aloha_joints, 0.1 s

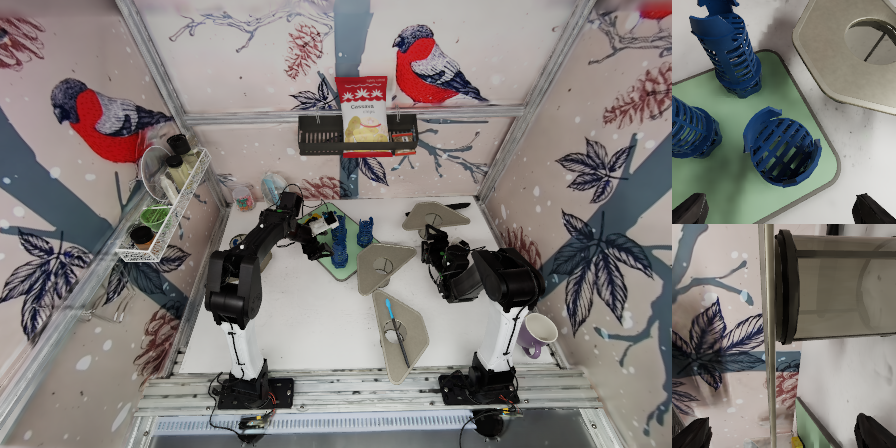R joints 5 115 34 74 -5 90, 468 -249 95, 98 17 -12, -12 -2 -99, 77. L joints -12 109 87 -44 40 56, 409 107 145, 17 -69 -70, -97 -23 0, 82. Camera -131 70 880, 65 1 -76, -1 -100 -2
[-0.206, 1.906, 1.526, -0.772, 0.705, 0.982, 0.92, 0.094, 2.003, 0.602, 1.300, -0.089, 1.566, 0.87]

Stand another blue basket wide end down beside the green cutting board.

[-0.270, 2.016, 1.545, -0.675, 0.689, 0.958, 0.91, 0.094, 2.004, 0.602, 1.300, -0.089, 1.566, 0.87]
